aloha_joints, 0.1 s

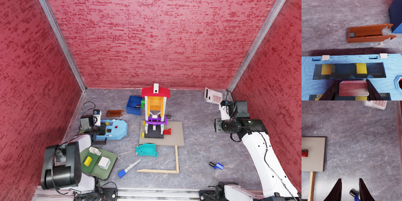R joints 0 66 66 -58 -1 0, 288 -304 227, 53 0 -85, 0 -100 0, 27. L joints 11 86 33 8 10 8, 367 348 68, 72 -3 -69, -2 -100 2, 46. Camera -122 37 898, 65 1 -76, 2 -100 1
[0.188, 1.498, 0.581, 0.138, 0.169, 0.132, 0.48, 0.000, 1.153, 1.157, -1.012, -0.012, 0.001, 0.28]

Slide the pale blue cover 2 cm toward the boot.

[0.183, 1.493, 0.576, 0.150, 0.154, 0.126, 0.47, 0.000, 1.153, 1.157, -1.012, -0.012, 0.001, 0.28]
